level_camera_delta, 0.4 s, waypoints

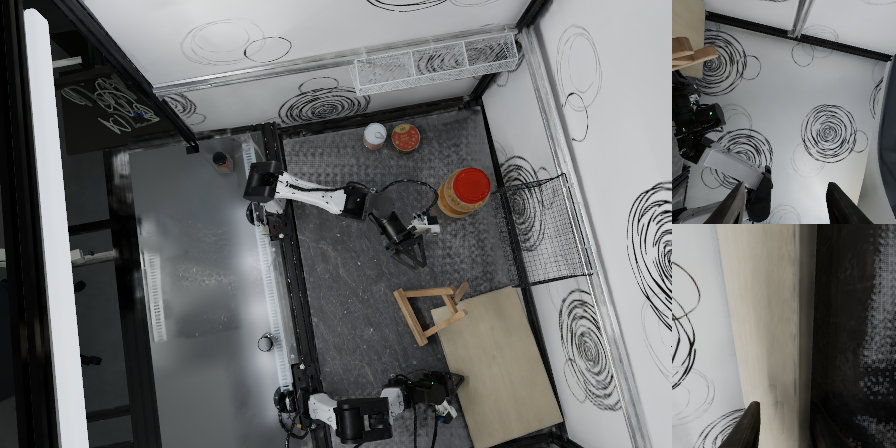R 384 1509 -253, 86 49 13, -48 87 -10, 31. L 212 1177 82, 54 -2 -84, 16 -98 12, 55. Camera 1537, 0 99 16, 100 0 0

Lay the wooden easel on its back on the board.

R450495495501499499501 L501499499501499500501
